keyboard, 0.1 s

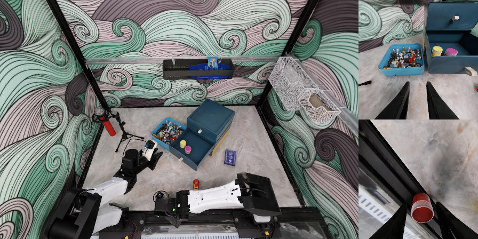R -23 847 161, -13 99 10, 57 -1 82, 56. L -118 752 427, 59 34 73, 78 0 -63, 32. Camera 871, -1 76 65, 100 1 0

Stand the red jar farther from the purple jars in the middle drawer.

R> x4 L> x1
